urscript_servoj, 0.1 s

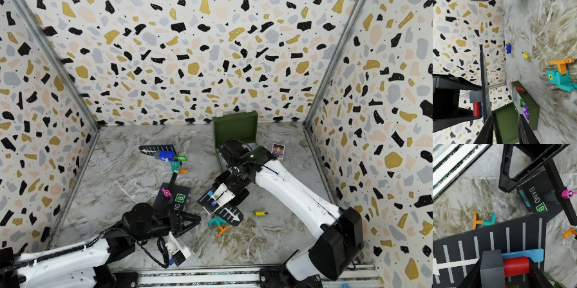R joints 36 86 80 -71 -22 -98, 208 -78 208, -4 42 -91, 70 66 28, 47. L joints -52 61 18 24 21 102, 150 5 173, 25 -93 -28, 3 30 -95, 24. Camera -119 -55 884, 64 -2 -77, -3 -100 0
servoj([0.6302, 1.5061, 1.3952, -1.2435, -0.3884, -1.7141]) # right
rq_move(127) # right
servoj([-0.9123, 1.0611, 0.3186, 0.4249, 0.3714, 1.7869]) # left
rq_move(189) # left

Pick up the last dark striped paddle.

servoj([0.6340, 1.5281, 1.3749, -1.2546, -0.4171, -1.7167]) # right
rq_move(156) # right
servoj([-0.9316, 1.1070, 0.3459, 0.4843, 0.3580, 1.8043]) # left
rq_move(192) # left
